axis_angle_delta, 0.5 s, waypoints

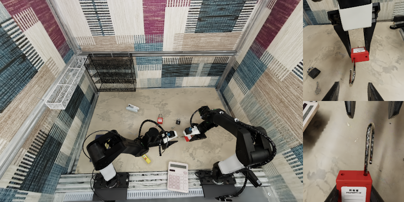R 214 -177 94, -17 56 -81, 96 28 0, 39. L 202 -76 121, 24 -92 -30, -97 -20 -15, 40. Camera -118 64 884, 63 0 -77, -3 -100 -2

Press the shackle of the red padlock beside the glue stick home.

right position: -0.1 0.0 -0.1; rotation: 0.02 1.00 -0.01 0.2; gripper: 2.5
left position: 0.0 0.1 -0.2; rotation: 0.84 0.51 0.15 0.5; gripper: 4.0
